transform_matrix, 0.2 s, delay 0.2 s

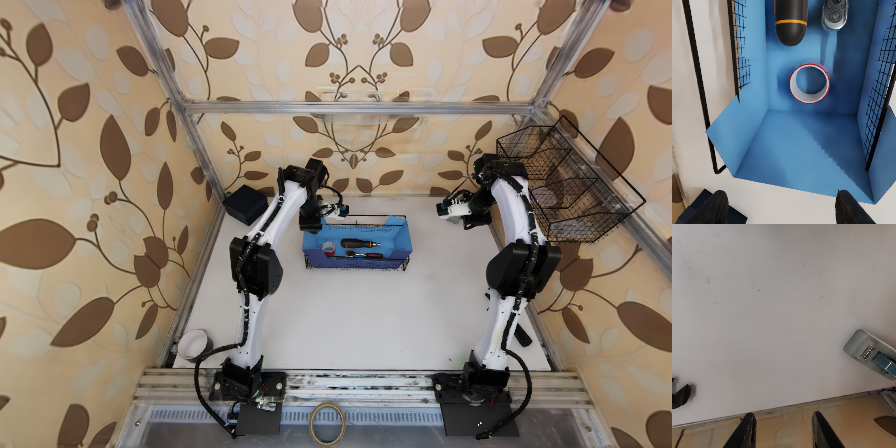R 436 -349 196, 18 -2 -98, 98 -3 18, 31. L 445 138 180, 22 -7 -97, -98 0 -22, 61. Camera -134 60 880, 63 1 -77, 1 -100 0
right matrix: 0.037 0.984 0.177 0.436 0.999 -0.034 -0.018 -0.349 -0.012 0.177 -0.984 0.196; gripper: 0.031
left matrix: -0.011 -0.976 0.219 0.445 -0.998 -0.005 -0.070 0.138 0.069 -0.219 -0.973 0.180; gripper: 0.061

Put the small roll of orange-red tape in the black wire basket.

right matrix: 0.037 0.984 0.177 0.436 0.999 -0.034 -0.020 -0.349 -0.013 0.177 -0.984 0.196
left matrix: -0.036 -0.963 0.269 0.445 -0.996 0.014 -0.084 0.142 0.077 -0.271 -0.960 0.203; gripper: 0.062
